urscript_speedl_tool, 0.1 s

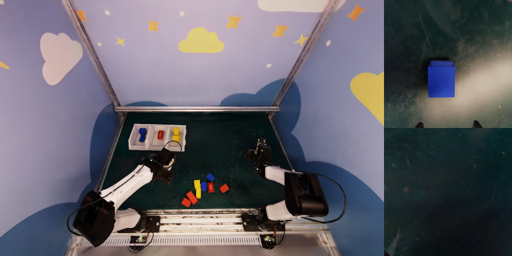R 393 846 486, 20 62 76, 97 1 -26, 97. L -132 828 325, 12 97 22, 91 -3 -41, 40. Camera 908, 0 78 63, 100 0 0

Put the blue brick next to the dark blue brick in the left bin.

speedl(in_tool([0.000, 0.000, 0.000, 0.00, 0.00, 0.00]), a=5) # right
rq_move(1) # right
speedl(in_tool([0.000, 0.000, 0.000, -0.02, -0.03, -0.02]), a=5) # left
rq_move(152) # left
